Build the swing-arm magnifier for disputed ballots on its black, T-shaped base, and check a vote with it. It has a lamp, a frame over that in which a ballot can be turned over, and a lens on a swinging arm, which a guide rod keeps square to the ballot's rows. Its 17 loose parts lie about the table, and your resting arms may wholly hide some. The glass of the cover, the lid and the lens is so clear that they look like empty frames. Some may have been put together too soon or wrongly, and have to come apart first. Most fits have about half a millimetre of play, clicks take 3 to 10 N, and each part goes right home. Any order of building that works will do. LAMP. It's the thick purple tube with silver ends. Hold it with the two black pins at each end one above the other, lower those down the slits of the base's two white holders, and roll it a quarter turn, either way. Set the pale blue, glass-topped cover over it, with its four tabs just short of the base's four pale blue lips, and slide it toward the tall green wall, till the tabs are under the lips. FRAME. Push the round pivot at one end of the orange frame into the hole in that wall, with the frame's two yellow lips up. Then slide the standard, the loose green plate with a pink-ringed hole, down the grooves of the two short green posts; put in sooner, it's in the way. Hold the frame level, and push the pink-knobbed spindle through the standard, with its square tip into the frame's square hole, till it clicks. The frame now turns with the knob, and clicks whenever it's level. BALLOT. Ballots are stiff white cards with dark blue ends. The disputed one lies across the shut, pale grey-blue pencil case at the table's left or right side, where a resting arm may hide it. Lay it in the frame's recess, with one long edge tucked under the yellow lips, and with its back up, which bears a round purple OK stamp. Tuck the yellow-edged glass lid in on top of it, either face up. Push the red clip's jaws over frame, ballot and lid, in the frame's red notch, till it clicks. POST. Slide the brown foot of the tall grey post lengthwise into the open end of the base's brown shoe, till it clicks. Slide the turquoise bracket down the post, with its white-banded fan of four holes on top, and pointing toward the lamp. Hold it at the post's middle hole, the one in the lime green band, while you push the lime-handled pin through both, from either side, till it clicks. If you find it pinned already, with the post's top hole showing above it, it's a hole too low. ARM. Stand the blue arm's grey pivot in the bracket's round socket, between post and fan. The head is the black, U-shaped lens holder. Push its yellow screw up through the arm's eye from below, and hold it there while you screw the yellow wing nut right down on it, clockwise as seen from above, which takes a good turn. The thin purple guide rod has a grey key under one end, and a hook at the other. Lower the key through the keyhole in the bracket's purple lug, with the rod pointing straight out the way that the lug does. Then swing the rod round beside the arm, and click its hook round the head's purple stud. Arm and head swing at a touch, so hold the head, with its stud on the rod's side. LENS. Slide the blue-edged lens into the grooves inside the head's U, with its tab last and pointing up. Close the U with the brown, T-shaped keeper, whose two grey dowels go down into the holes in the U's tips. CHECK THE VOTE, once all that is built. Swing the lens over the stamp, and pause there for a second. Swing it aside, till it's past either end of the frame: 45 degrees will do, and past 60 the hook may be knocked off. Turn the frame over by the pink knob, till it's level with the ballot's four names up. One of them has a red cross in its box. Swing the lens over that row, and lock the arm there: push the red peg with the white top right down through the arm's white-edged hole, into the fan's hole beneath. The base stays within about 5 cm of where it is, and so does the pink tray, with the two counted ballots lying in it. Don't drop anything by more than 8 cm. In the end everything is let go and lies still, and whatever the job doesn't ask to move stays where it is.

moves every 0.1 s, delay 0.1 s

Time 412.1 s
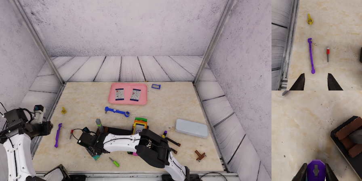C548 R440709329464586535571501571028 L382675341494582557600500509036

R500508499
R501508499
R501508499
R501508499
R501507499
R501506499
R500503499
hold
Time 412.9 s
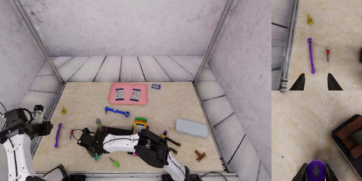C548 R440711329465587535571501571028 L382675341494582557600500509036

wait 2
R500502500
R500504500501501500490
R501506500
R501507500501501499490
R501505500
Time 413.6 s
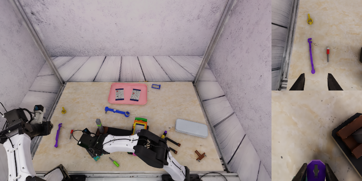C548 R440712329465587535571500570028 L382675341494582557600500509036

R500502501
R500501501501500500517
R500501501501500500517
R500501501500500500515
R501502500
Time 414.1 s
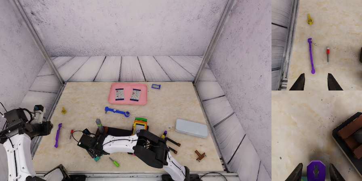C548 R440713329465587536571500570043 L382675341494582557600500509036

R502502500
R502502500
R506494497500500498500
R510485494
R512479492
R513473490
R515461495
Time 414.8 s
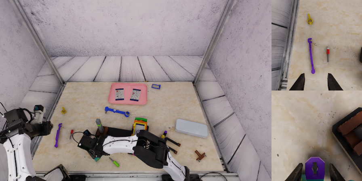C548 R442714327468588535571498570043 L382675341494582557600500509036

R519454500
R521447498504498507494
R521443495507496511494
R517449493508495512500
R516450494509495514500
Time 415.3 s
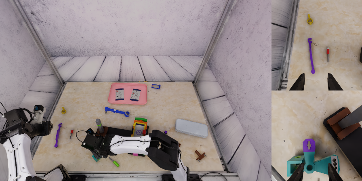C548 R450702325465586537570499571038 L382675341494582557600500509036

R519453492510494514500
R524457491510494513500
R526456491510494513500
R526457491510494513500
R527461490510494512500
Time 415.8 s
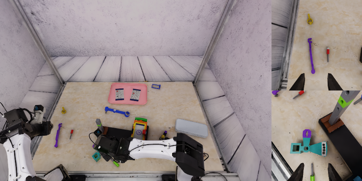C548 R461691320453578541566500575038 L382675341494582557600500509036

R529463489509494511500
R531464489509495511500
R531466490509495510500
R528470491508496509500
R524475492507496508500
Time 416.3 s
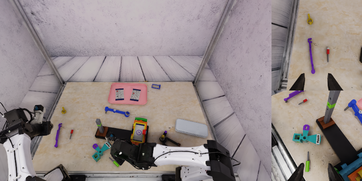C548 R475682316443569545561500579038 L382675341494582557600500509036

R521481494506497506500
R518485495505497505500
R515486496504498504500
R511488496503498503500
R510489496503498503500
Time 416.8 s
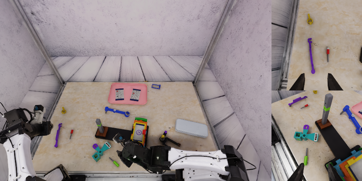C548 R482678313438563546559500580038 L382675341494582557600500509036

R510491496503498503500
R512491497503498503500
R511490497503498504500
R511489497503498504500
R508491497503499503500
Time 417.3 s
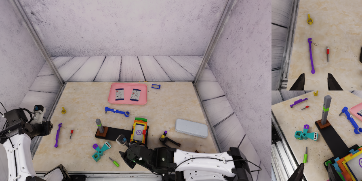C548 R486677312435560547558500581038 L382675341494582557600500509036

R504491498502499503500
R503493499
R503493500
R503493500
R502492500
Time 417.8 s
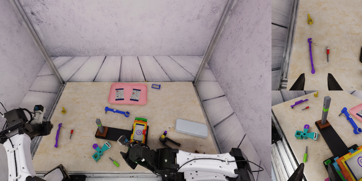C548 R487676312435559547558500581038 L382675341494582557600500509036

R502493500
R501496500
hold
hold
hold
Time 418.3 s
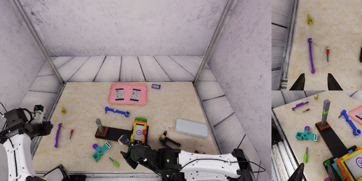C548 R487675312433557547558500582038 L382675341494582557600500509036

L514497496497504498520
L529494492494508497520
L529493491493508497511
L534489487492510497500
L535489482491510497500
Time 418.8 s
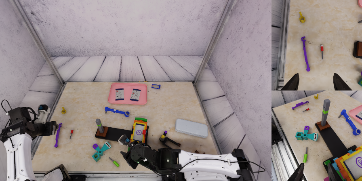C548 R487675312433558547558500582038 L388674339500584554600499502056

L539489479490512497500
L541489476489514497500
L541490474489514498500
L535493476490512499500
L535501476489512500500
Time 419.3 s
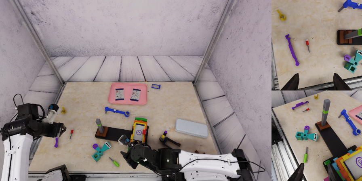C548 R487675312433558547558500582038 L403669334512589545598496482056

L535508477489512501500
L529509482491510501500
L528515486493508502500
L528522490494508503500
L530524492496508504500
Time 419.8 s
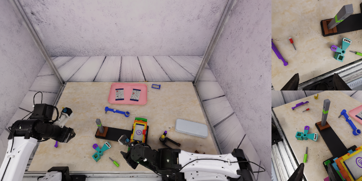C548 R487675312433558547558500582038 L417671328519592533593494463056

L528525495498507504500
L527526497500505503500
L527528496500505503500
L519520499
L517520497502502502500
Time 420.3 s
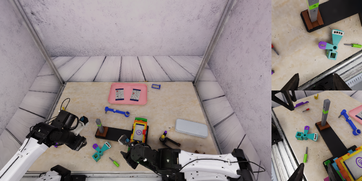C548 R487675312433558547558500582038 L430683323520595524585495448056

L517523493502503502500
L521530486500507503500
L517524489500505503500
L514522490501504502500
L511521490502503502500
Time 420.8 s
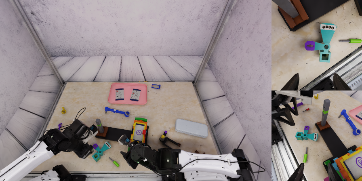C548 R487675312433558547558500582038 L438692317520596520579496439056

L510522488501503503500
L508518490501502503500
L507514494502501502500
L504510497
L502511500
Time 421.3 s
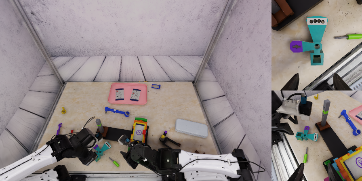C548 R487674312433558547558500582038 L442700312519596518574498433056

L501510502501499502500
L500511502
L500511501
L500512501501501502500
L500512500
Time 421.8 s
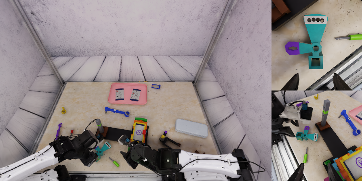C548 R487674312433558547558500582038 L442703312519596519575498433056

L500509501
L500506501
L499503501
L498503501
L498503500
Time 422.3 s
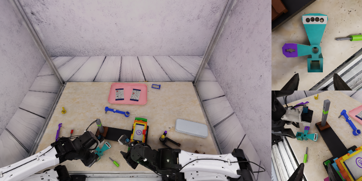C548 R487674312433558547558500582038 L443705312519596519574498433056

L498503500
L498503500
L498502500
hold
hold
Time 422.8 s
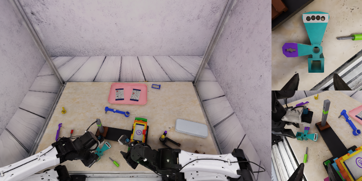C548 R487674312433558547558500582038 L442706312518597519574500433056

hold
hold
L503506503
L505511505500500499500
L507514507
L507511507501500497500
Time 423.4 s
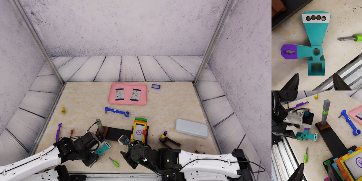C548 R487674312433558547558500582038 L442708312516597519574500433056

L506508506502500497500
L504506504
L501507502500500499500
L501507502
L502508502
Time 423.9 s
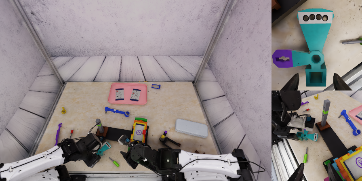C548 R487674312433558547558500582038 L443712313517597519574501433056

L502506502
L502503502
L502500502
L502499501
L501500501
